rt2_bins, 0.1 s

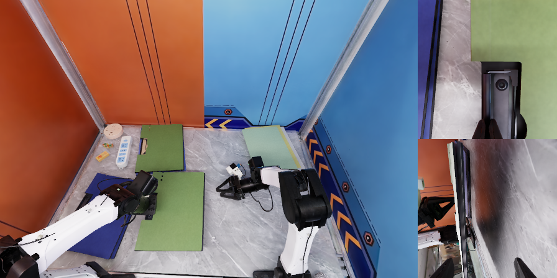R 309 -109 68, -8 94 -34, 2 -34 -94, 55. L 250 185 81, 32 0 -95, -3 -100 -1, 6. Camera -56 -40 835, 65 -2 -76, -2 -100 1

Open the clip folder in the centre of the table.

0 128 128 128 128 128 128 104 126 119 119 129 128 128 255
